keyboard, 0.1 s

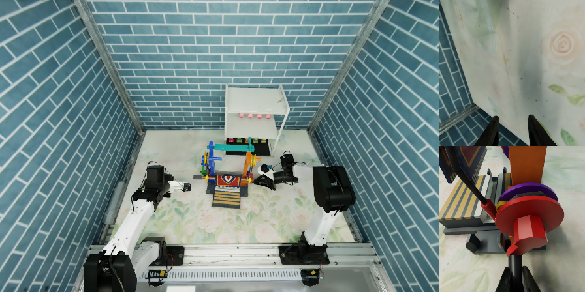R 197 842 446, -88 47 4, 8 7 99, 13. L -230 774 413, 6 75 66, -8 66 -74, 32. Camera 892, 0 78 63, 100 0 0

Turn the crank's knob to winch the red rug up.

R> f1 w2 x13
